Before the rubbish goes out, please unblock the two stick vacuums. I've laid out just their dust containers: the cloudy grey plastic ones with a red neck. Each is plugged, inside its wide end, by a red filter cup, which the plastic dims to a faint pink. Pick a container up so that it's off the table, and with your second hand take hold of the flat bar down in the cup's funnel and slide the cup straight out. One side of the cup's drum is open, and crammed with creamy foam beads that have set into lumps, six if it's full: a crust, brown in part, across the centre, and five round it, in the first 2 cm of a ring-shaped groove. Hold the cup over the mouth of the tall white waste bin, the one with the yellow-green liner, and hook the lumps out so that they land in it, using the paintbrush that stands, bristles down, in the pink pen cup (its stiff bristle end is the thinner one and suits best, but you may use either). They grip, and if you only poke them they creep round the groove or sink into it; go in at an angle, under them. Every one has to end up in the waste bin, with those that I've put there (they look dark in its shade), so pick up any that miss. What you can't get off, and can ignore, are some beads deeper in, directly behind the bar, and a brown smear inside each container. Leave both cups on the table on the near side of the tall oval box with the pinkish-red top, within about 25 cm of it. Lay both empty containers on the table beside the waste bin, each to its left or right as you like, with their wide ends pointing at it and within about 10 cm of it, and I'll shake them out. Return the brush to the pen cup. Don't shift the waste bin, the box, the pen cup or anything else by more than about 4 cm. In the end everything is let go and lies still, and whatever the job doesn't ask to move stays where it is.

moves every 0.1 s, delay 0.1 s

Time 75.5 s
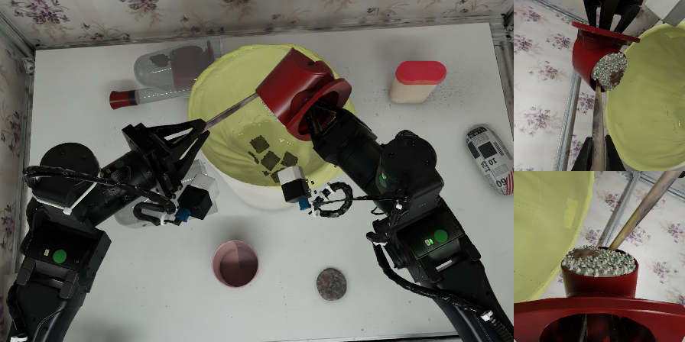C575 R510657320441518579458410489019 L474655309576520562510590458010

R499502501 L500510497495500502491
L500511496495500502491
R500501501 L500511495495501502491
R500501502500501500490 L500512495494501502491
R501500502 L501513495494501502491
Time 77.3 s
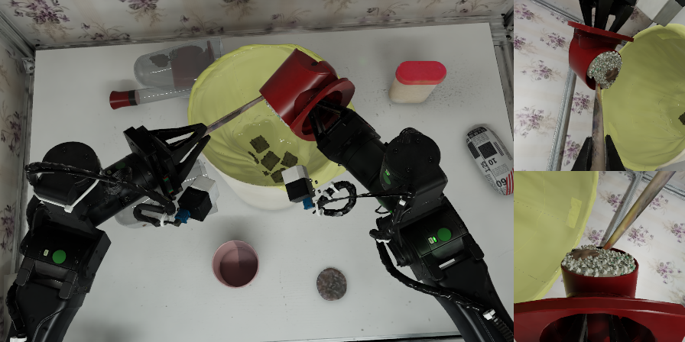C575 R512658321441520579457410491019 L474658308576524560509588454010

R516482519506504506490 L496498500497504496491
R507468524511500510490 L491483506501506491491
R499456530516495514490 L483471516504505486491
R494451533518492516490 L482461521507505484491
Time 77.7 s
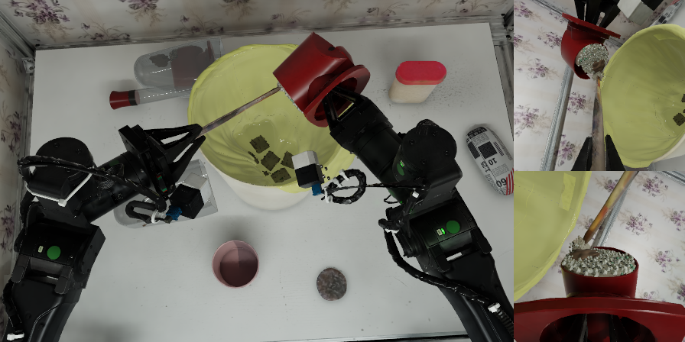C575 R516653326443513581461409487019 L471657309578523559512586451010

R494450530519490516490 L484456519509506483491
R494450526520489515490 L487455517511507483491
R496451521520488514490 L490458513511508484491
R498453518521487513490 L492460511511509484491
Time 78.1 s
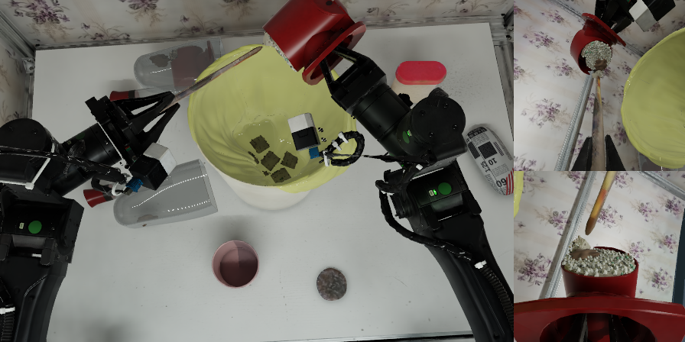C575 R513641336436490576476408468019 L464647317581506558525587457010

R501459515521486511490 L496464508512509485491
R503464512521486509490 L498467505512509486491
R505472509521486507490 L501474502513509488491
R506476506521486505490 L501479500512509489491
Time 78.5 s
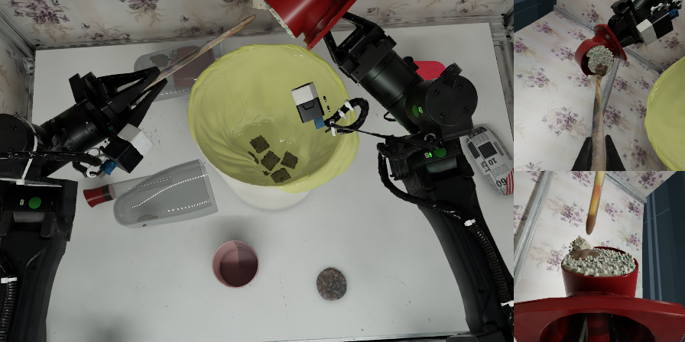C575 R512629341429468563491415448019 L462639321585489552534586463010

R507484503521486503490 L503489499512509490491
R508490501521487501490 L505498499511509491491
R510500498521487499490 L508509498510510493491
R511507497520488497490 L510516498509510494491
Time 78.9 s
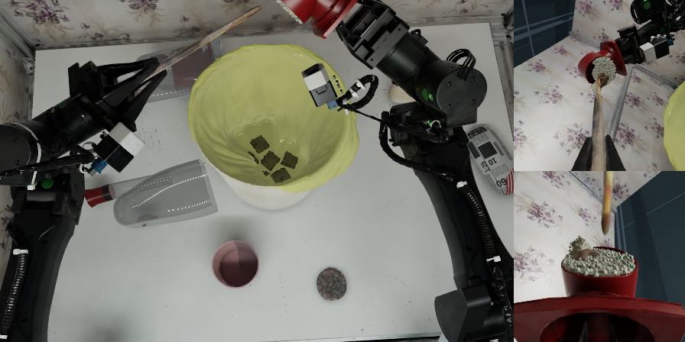C575 R513623343423454543503430429019 L463636322588475542539587471010

R511512499516491496490 L510519498507508496491
R510514502510494496490 L509519498505506497491
R509514504506496497490 L509516497503505498491
R508512506503497499490 L509514498502504498491
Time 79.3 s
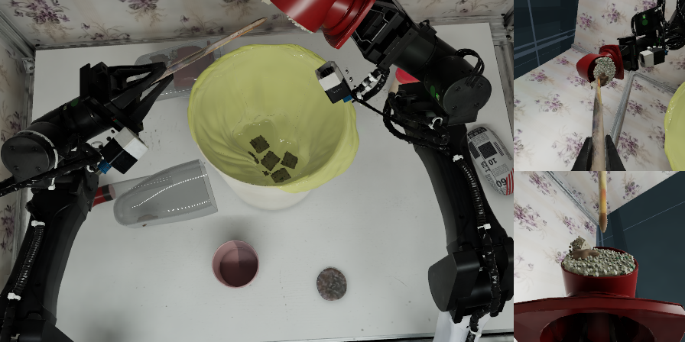C575 R516625341417450526508445417019 L464640322589470533539588475010

R508513510501498500490 L508515500500503498491
R508515514498499500490 L507517502498502499491
R509516516497500500490 L507519504497502499491
R509516517496500500490 L507519505496502499491
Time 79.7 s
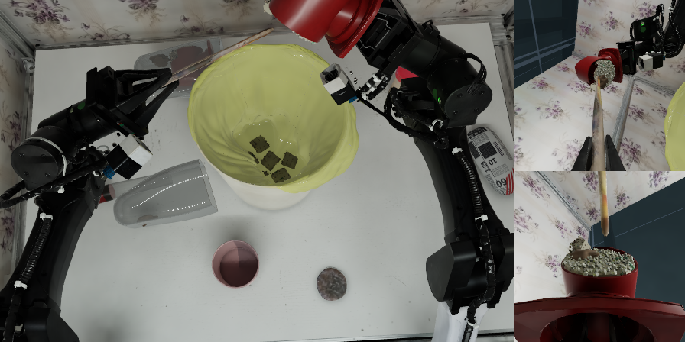C575 R517626339415450518510452413019 L465642321590468529539589478010

R509514517496500500490 L507518505496502499491
R508513518495501501490 L506516505495502499491
R507512518493501502490 L505513504495501499491
R507511518492502502490 L504511504495501499491
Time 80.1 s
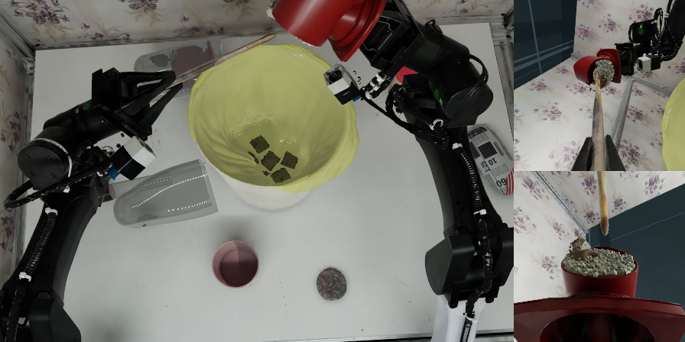C575 R517627338414451515510456411019 L466644321591467527539590478010

R507511519492502502490 L504511505495500499491
R507511520491502502490 L504511505494500499491
R506511519491502502490 L504511506494500499491
R504508516493501502490 L504509506495500499491
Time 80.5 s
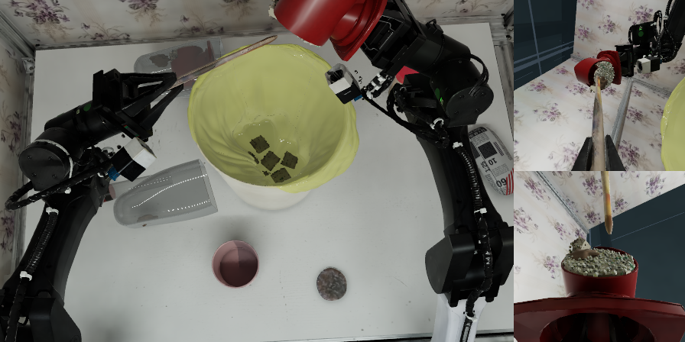C575 R518629340414451516509454411019 L466645321591467527539590478010

R503502509496501503490 L502506506496500499491
R502497503499501503490 L500503504497499499491
R502494499 L499501503
R501495498 L499498501
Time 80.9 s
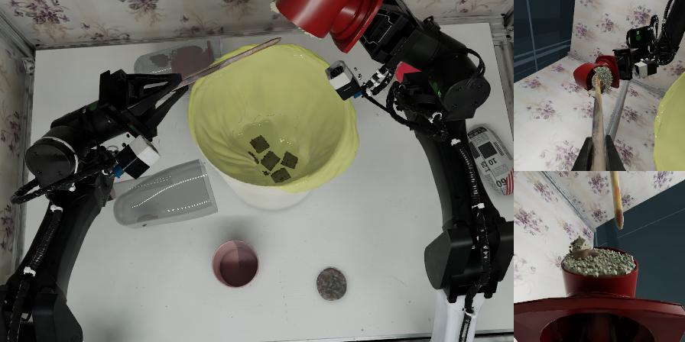C575 R519631344415451520509449414019 L467648322591469527538588474010

R500495497 L499497500
R500496497 L499497499
R499497496 L499497499
R499497496 L500497499
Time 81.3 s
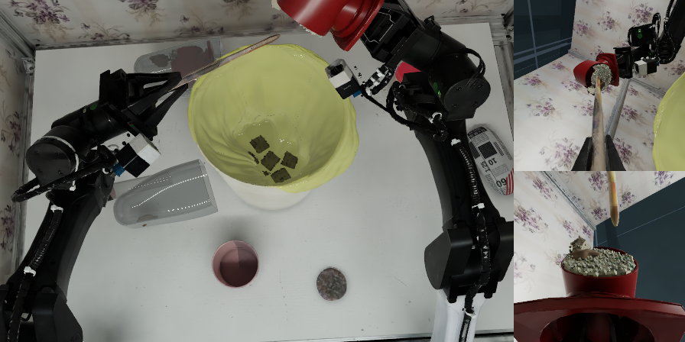C575 R519631344416450520509449414019 L467648323590468528539588473010

R499497496 L500497498
R499497497 L500498498
R499498497 L500498498
R500498498 L500498498
R500498498 L500498498
R500498498 L500498498
R500498498 L500498498
R500498498 L500498498
R500498498 L500498498
R500498498 L500498499
R500498499 L500498499
R500498498 L500498499
R500498498 L500498498
R500499499 L500498499
R493499496500498499490 L499495497503500500491
R487499494 L499492495506500499491
R483499492500496499490 L498491494507499498491
R479498490500495499490 L498490495507499498491
R478498489500495499490 L497490496506498497491
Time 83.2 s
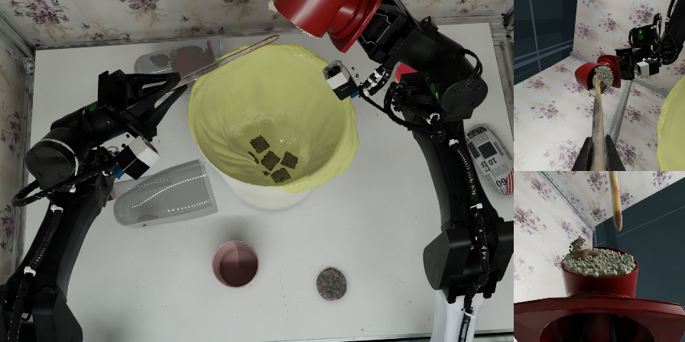C575 R517631343415450519511450414019 L467647322590466527540589477010

R480499490501495499490 L497490497505498497491
R481499490501496499490 L497489498505497497491
R481498490501496499490 L497490498505498497491
R478499489500495499490 L497489496506498497491
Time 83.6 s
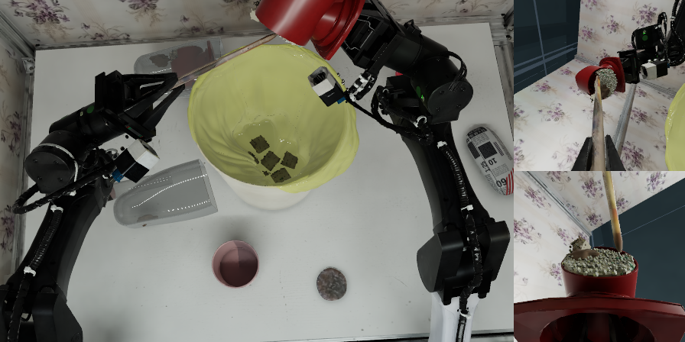C575 R511631340415450515514450415019 L467645321589464527542589482010

R476499487500494499490 L497489495506498497491
R476499487500494499490 L497490495506498497491
R478499487500495499490 L497491495505499497491
R481499489500496499490 L498493496505499498491
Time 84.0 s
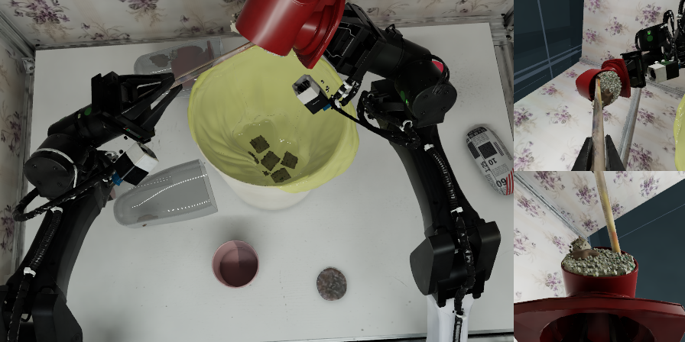C575 R505631337414450511519450416019 L466643320588461526544589487010

R484499490500496499490 L498494497504499498491
R488499492 L499497498502500500491
R492499494 L500500498
R495499496 L501501498500501501491
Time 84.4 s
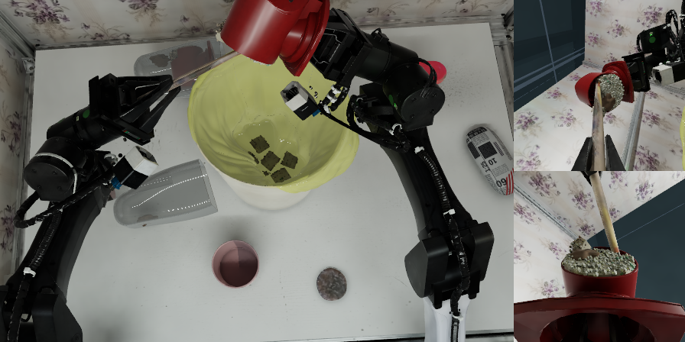C575 R501631335414450508521450416019 L466641319588459525544589491010

R497499497 L502503498499502502491
R498499497 L502504499499502503491
R499499498 L503505499498502503491
L503506499498503504491
R500499499500500500490 L504507498497503504491
R501499499 L504508498497503505491
R502499499 L504509498497504505491
R503499500 L505510498497504506491
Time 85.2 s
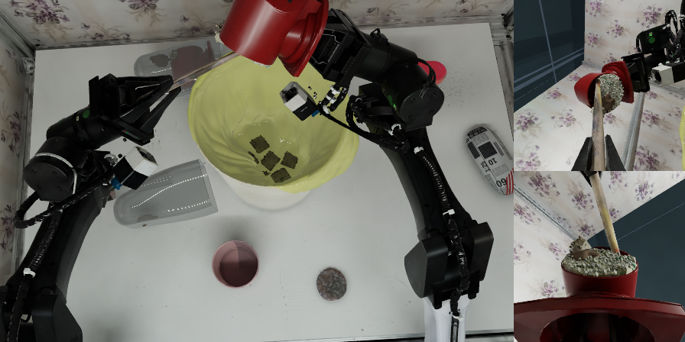C575 R501631335414450508521450416019 L466641319588459525544589491010

R503499501 L505512498496504506491
R503499501500501499490 L505513499496505506491
R504499500 L506514499495505507491
R504499501 L506515499495505507491
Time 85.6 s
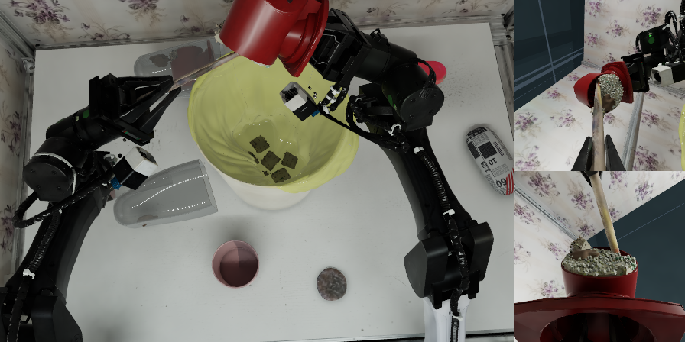C575 R501631335414450508521450416019 L466641319588460525543590490010

R506499502 L506516500494505507491
R507499502500501500490 L506516500494505507491
R508499503 L506517500494505507491
R509498503500502500490 L506517501493506507491
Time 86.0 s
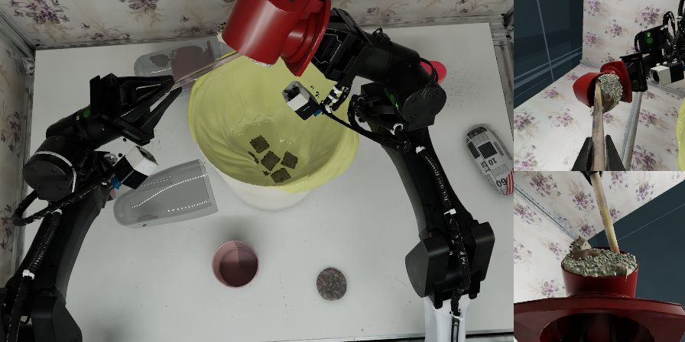C575 R501631335413451508521450416019 L466642319589461525542590488010

R509498504 L506518501493506507491
R511498505500503500490 L506518501492506508491
R513498505500503500490 L505517502492505507491
R519498508500504500490 L504516504491504505491
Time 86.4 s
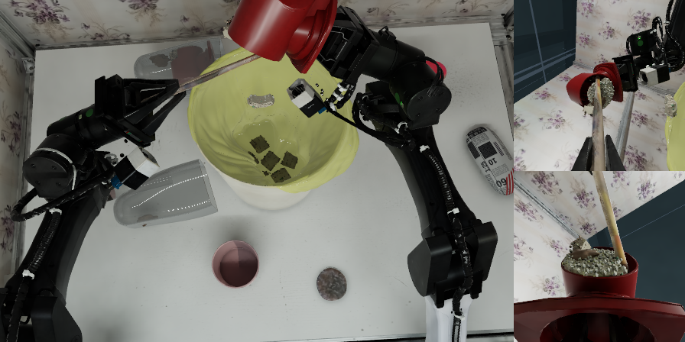C575 R504631336413451509519450416019 L467645319591466523538591484010

R523498510500505500490 L504515504491504505491
R522499514497509499490 L503514503497496503491
R519500516494511497490 L502514501502489501491
R514502514492512495490 L503514495505483502491
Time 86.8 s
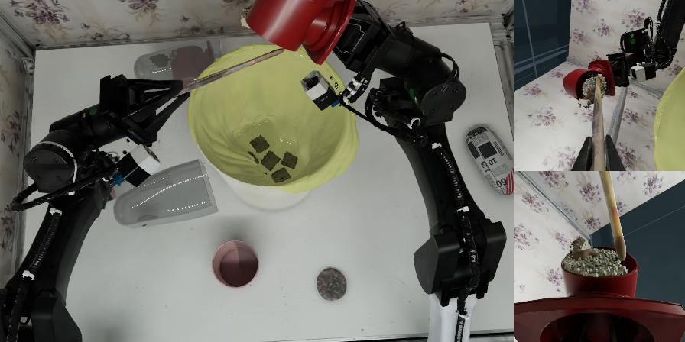C575 R510631340414452515514449415019 L468648319592470525535591479010

R512502512492513495490 L503510493508479503491
R512508512491513494490 L504508493508477506491
R512513513490513494490 L505509495507476509491
R512518512490513493490 L506510497505476513491
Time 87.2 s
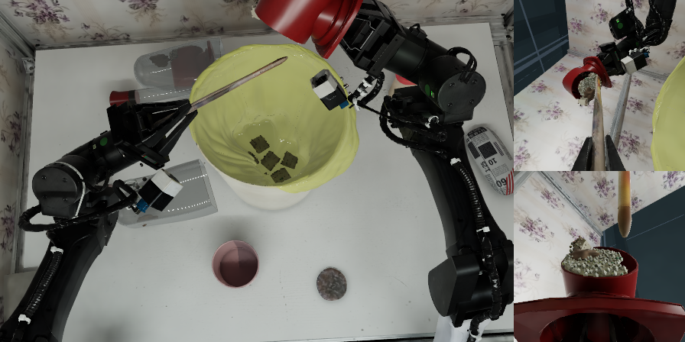C575 R512630341413458527503442419019 L471650313588471538535593492010

R512521510491512493490 L506513498503477515491
R510518509494509494490 L503515504501483513491
R508515507496507495490 L502516505500487511491
R507513505497505496490 L502516507499491509491
